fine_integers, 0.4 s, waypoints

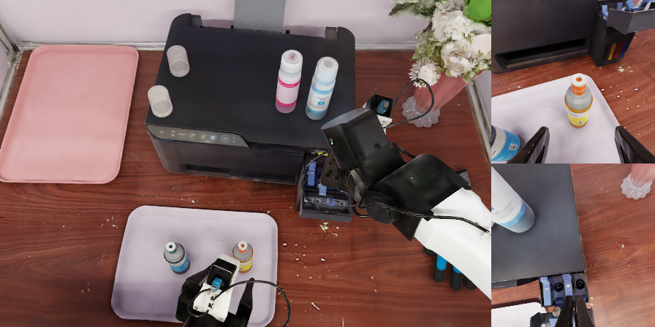R 323 -177 199, 63 -6 -77, -26 -96 -13, 0. L 151 25 113, 82 -35 -45, -40 -92 -2, 63. Camera -4 1 830, 46 -1 -89, -1 -100 0
32341,-17694,19862,-28925,4456,-10440,0,15058,2470,11324,24623,-5307,15146,6277

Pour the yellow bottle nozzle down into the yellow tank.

30372,-19564,20328,-29792,2393,-10799,0,15061,2473,11328,24623,-5305,15149,6350
